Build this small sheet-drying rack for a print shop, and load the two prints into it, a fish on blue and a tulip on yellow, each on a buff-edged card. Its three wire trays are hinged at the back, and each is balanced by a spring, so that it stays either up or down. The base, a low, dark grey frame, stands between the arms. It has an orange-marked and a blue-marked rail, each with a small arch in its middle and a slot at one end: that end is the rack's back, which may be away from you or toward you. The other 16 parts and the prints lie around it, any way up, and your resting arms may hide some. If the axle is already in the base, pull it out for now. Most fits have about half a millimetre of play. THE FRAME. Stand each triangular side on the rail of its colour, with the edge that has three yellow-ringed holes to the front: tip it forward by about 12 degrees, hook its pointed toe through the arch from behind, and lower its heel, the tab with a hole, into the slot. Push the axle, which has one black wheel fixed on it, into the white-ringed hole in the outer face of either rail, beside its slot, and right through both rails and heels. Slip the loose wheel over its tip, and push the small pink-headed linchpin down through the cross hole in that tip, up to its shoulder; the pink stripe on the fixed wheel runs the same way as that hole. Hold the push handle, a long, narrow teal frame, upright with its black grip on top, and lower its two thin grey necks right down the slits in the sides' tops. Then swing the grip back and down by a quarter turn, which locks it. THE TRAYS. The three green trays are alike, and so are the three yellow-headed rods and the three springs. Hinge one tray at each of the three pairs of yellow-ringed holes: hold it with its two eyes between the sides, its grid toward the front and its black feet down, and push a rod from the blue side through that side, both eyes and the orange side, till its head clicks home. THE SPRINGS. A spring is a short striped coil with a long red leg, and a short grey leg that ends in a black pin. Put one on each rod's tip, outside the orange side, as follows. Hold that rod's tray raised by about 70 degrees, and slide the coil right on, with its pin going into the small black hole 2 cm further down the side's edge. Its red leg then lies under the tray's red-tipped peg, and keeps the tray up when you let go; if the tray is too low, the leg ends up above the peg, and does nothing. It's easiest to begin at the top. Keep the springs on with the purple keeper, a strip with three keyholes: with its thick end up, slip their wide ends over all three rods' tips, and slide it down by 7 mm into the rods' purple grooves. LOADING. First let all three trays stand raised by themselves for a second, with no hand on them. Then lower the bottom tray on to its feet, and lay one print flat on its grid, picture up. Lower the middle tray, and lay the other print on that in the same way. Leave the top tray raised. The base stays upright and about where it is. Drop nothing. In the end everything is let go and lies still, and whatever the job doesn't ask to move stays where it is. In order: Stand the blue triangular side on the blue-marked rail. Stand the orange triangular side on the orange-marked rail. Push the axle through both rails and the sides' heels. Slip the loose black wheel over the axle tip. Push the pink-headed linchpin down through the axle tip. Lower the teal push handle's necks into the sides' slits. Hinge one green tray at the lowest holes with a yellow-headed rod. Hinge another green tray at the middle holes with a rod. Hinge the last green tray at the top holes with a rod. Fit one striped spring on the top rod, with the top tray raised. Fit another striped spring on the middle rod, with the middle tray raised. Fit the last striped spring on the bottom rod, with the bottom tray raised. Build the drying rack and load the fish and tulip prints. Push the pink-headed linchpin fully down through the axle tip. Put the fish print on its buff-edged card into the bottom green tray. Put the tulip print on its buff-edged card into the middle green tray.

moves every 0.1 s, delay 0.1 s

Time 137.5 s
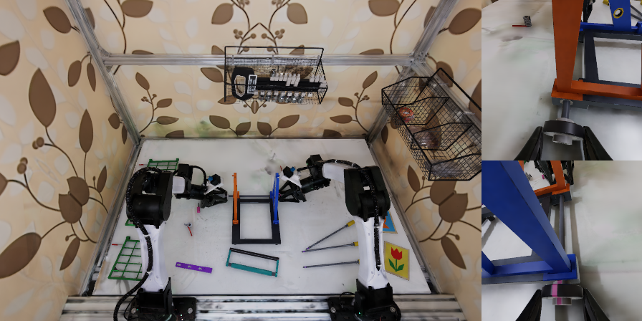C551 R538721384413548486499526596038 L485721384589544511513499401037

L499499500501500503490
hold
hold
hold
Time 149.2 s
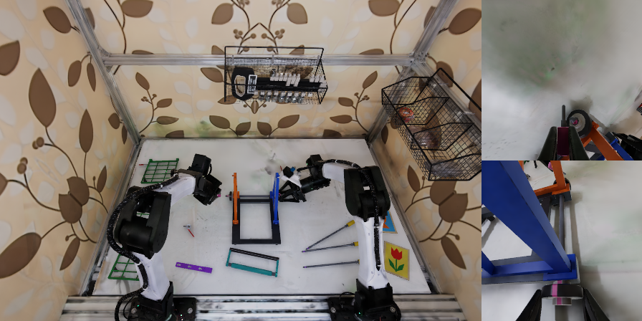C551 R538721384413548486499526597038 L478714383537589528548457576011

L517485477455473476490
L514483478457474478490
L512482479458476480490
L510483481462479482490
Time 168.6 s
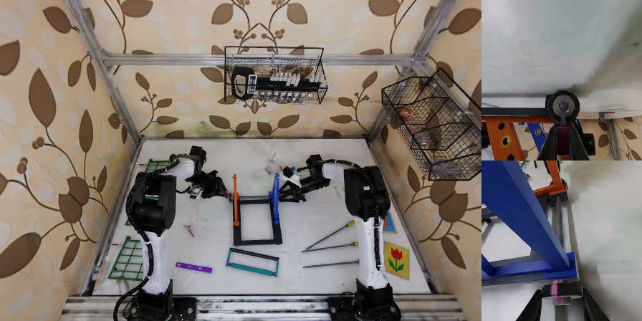C551 R538721384414548486499526597038 L485714382563577501498500600011

L500500500
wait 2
L500501500
L500502501
L500504501
L500505501
L500505501
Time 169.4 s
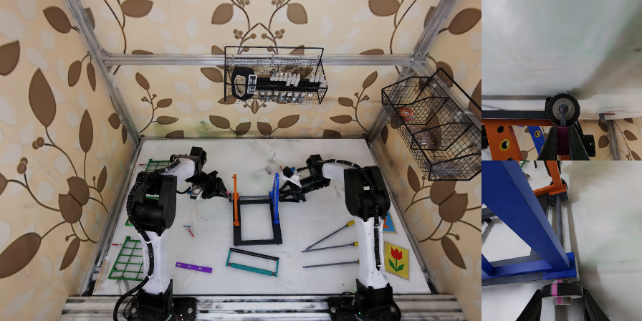C551 R538721384414548486499526597038 L485715382563577501498501600011

L500504500
L500504500
L500505500
L500500500
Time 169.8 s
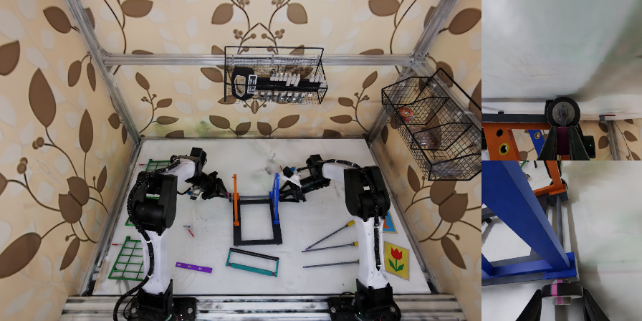C551 R538721384414548486499526597038 L485716382564577501498501600011

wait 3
R497500499
R495500499 L500499499
R495500499500499500500 L499499499
R495500498 L498499499
R495500499 L498499500
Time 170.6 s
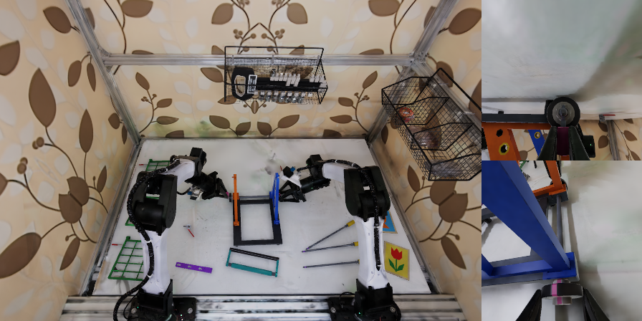C551 R538721384414548486500526596038 L485716382564577501498500600011

R496500499 L497499500
R496500499 L497500501
R496500499 L497501501
R497500499 L497502501
R497500499 L498503501
R497500499 L499505500
R497500500 L500506500
R498500500 L500507499
R498500500 L500508499
R498500500 L500508499
R498500500 L500508499
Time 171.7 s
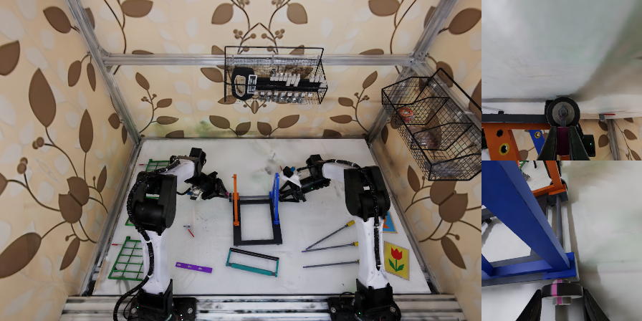C551 R538721384414548486500527596038 L485716382564576501498500600011

R498500500 L500508499
R498500500 L500508499
L500508499
R498500500 L500508499
L500508499
L500508499
L501503498500501500490
L503498498
L502497499500501498490
L500495500500500497490
L499495500500500496490
L499495500501500495490
L499495500501500495490
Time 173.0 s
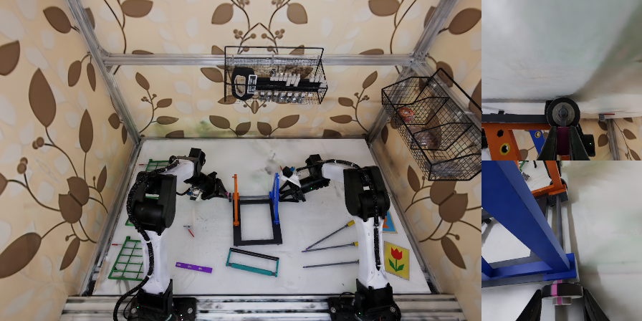C551 R538721384414548486500526596038 L485716382565576501498500600011

L500495499500501495490
L500493501500500496490
L500493501500500496490
L500494501500500497490
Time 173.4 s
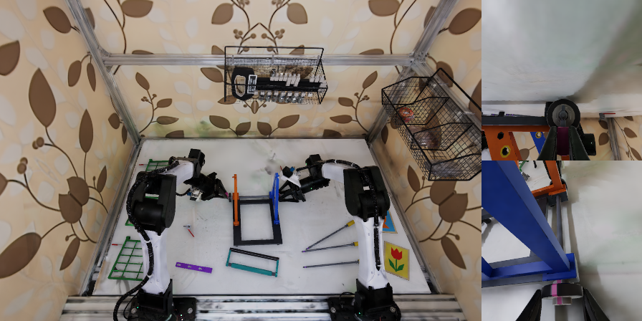C551 R538721384414548486500526596038 L485717382565576502499499600011

L500496502500500497490
L500497502500500497490
L500498502500500497490
L500499501500500497490
L499500501499499497490
L500501500499500498490
L501502499
L501502499499500499490
L502503499
L501503499
L500503500
L500503500
L500502500
L500502500
L500502500
L500502500
L500502500
L500502500
L500502500
L500502500
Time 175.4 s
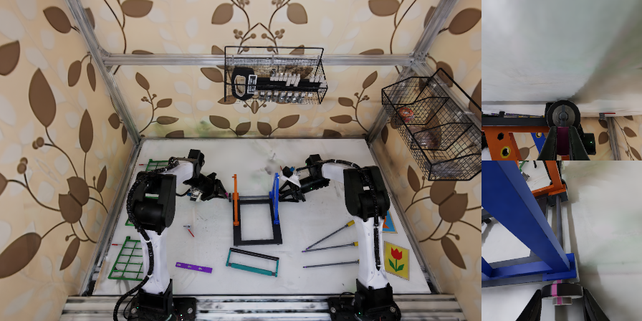C551 R538721384414548486500526597038 L485717382566575501499499600011

L500502500
R500500500500500500514 L501501500500500501514
R500500500500500500511 L501500500500500500510
R501501499499500500506 L501500499500500501507
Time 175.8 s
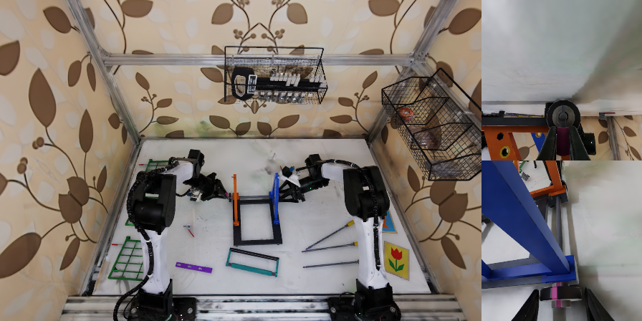C551 R536721385414548486498524597050 L485718382567575501499500600021

R505502499 L500496500
R505502499 L500493501
R505502499 L500493501
R505502499 L500493500
R504502499 L500493501
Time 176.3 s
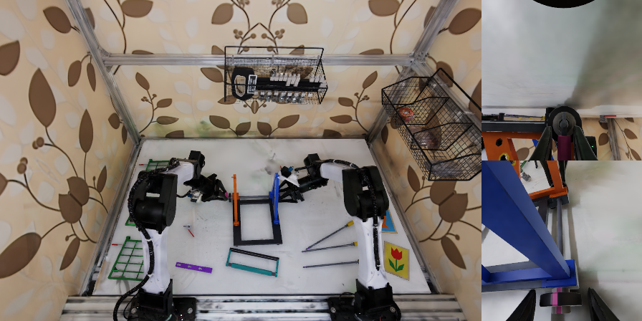C551 R536721384414548486498524597050 L485719382567575501499501600020

R503501499 L500493501
R503501499 L500493501
R502502500 L500493501
R502502500 L500493501
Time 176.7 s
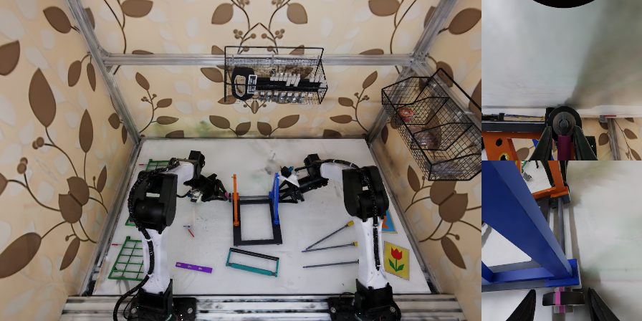C551 R536720384414548485498525597050 L485719382567575501499501600020

R502502500 L500493501
R501502500 L500493501
L500493502
L500493502
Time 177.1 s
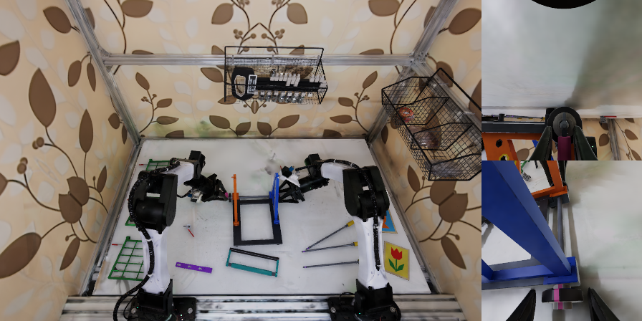C551 R537721384414548486498526597050 L485719381566575501499500600020

L500493502
L500493502
L500494502
L500495502
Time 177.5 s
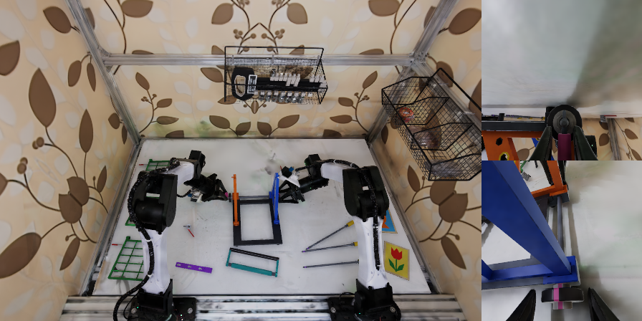C551 R537721384414548486498526597050 L485718382566575501499500600020

L499498501
hold
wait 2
R509496495498499500500 L491494496500502500500
R518492489496498499500 L483488492499504501500
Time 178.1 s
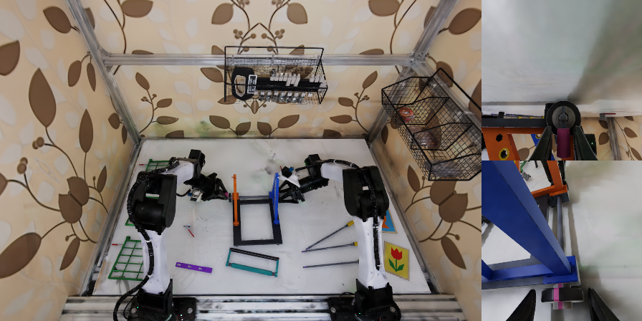C551 R537721384414548485498526597050 L485717381566575501499500600020

R527482486493499497500 L475476494507510504500
R531472484491499495500 L468467500516514506500
R521457471490498491500 L469459502529521510500
R510444458489496487500 L472457503538527514500
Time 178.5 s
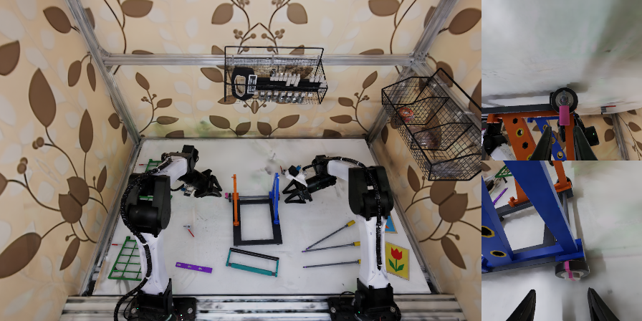C551 R545717381414548482500535594050 L477707382563578505508487599020

R504434445490494485500 L475457500541530517500
R502431437490493485500 L476460497540531520500
R504441430488493484475 L474466493537530523500
R508450427486494483475 L472469492536530525500
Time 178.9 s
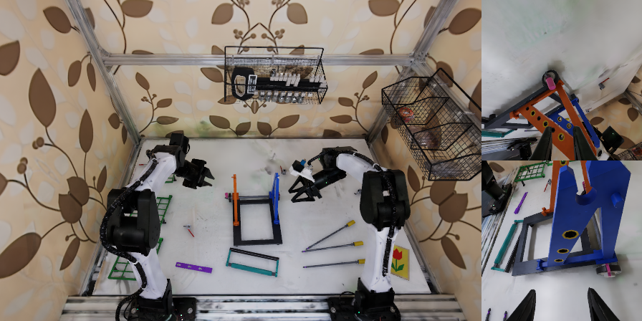C551 R546695368420555476499538592038 L471689382553582523539452579020

R510462431489496480486 L471469490535530527500
R512469437494498478500 L470467489535529529500
R499498453503500473500 L470466488534529531500
R488524470512503470500 L470465487534528533500
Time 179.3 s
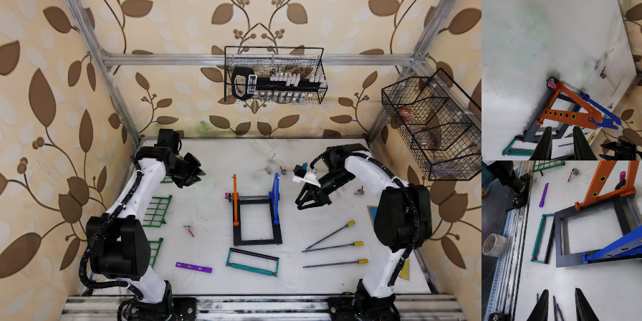C551 R547684350431566471502542591025 L464674377541582541569443544020

R472546483518507471500 L469466486533527535500
R465554498525512475500 L468467484531526537500
R461548500528516483500 L468467483530524539500
R459539501531519490500 L468467482528522540500
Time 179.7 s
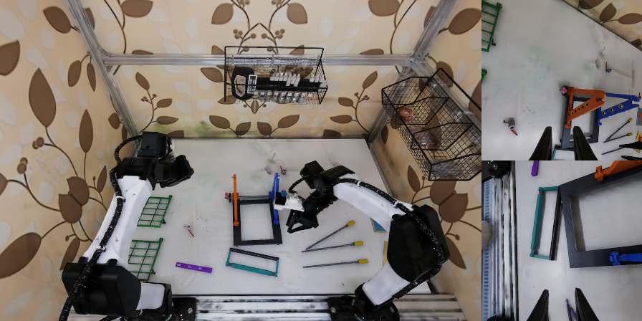C551 R535703334452586481510527596025 L455658368526575561593464503020

R464526496528518498500 L472471483525518536500
R467517494526517503500 L474474485521514533500
R479511491519511504500 L481482490516509524500
R487508486514505503500 L486487494512505517500
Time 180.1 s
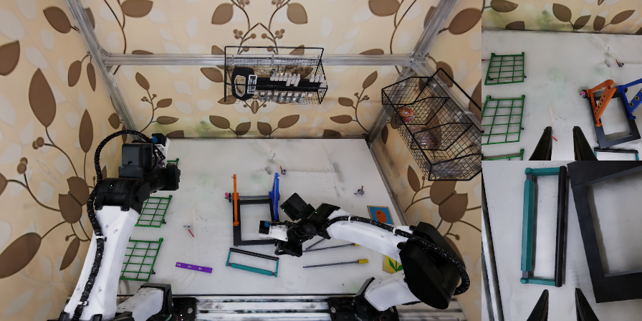C551 R529713323455589496516512598025 L450647359517566573599491485020

R493501496511504503500 L491496502507503510500
R494496505509504503500 L493501508504501507500
R494492513509505503500 L495504511502500505500
R495491514509504503500 L496505512501500504500
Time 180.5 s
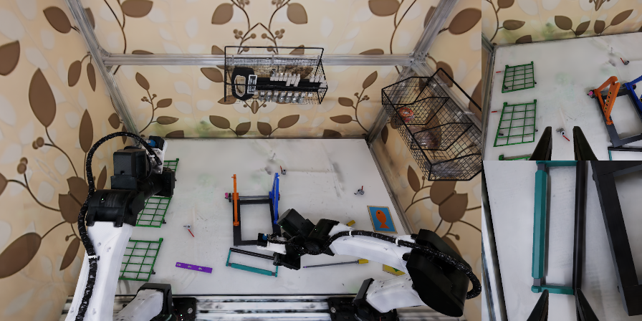C551 R528715320455589498517511598025 L449645357515564575599497483020

R495492512508503503500 L496505512501500503500
R495492512508503503500 L497504512502500503500
R496493509507502503500 L497503512502500502500
R498495506505502502500 L498499510503500501500
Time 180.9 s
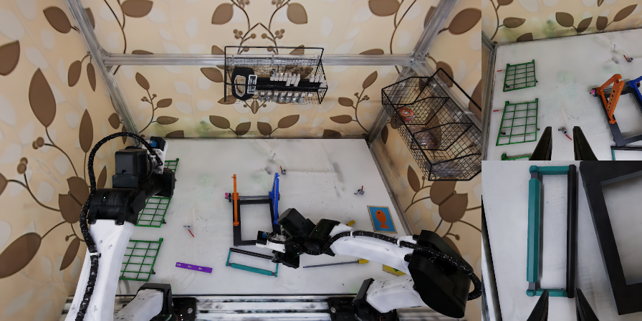C551 R527713322453588504519506598025 L448648358514566574599498483020

R500498503 L499495508504500501500
R500500501 L500495504
L500497502
hold
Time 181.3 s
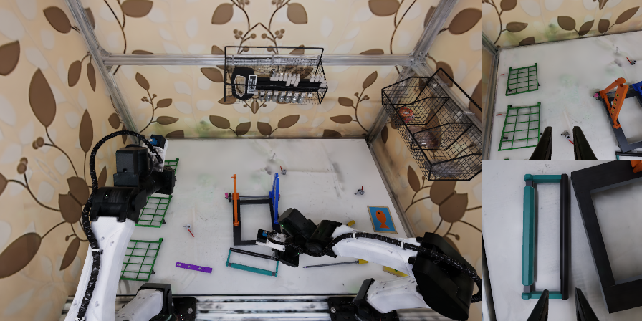C551 R527713323452588507520503598025 L448647360513563576599500483020

hold
hold
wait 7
R490504505501500502500
R480508512503501504500
